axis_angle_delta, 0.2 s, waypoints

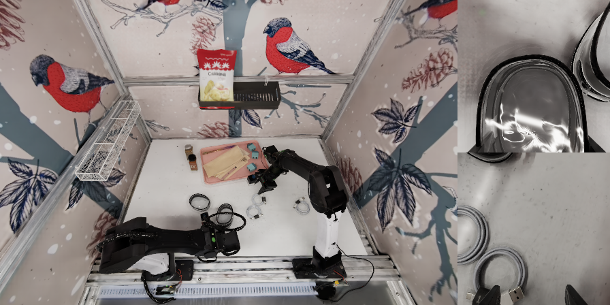R 342 -90 62, -13 49 -86, 94 33 4, 51. L 114 128 29, 42 5 -91, 29 -95 8, 72. Camera -122 56 887, 65 0 -76, -1 -100 -1

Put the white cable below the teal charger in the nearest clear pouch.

right position: -5.6 0.9 -0.8; rotation: 0.09 0.26 0.96 21.1; gripper: 5.2
left position: 0.0 0.0 0.0; rotation: 0.88 0.44 0.19 0.2; gripper: 6.7
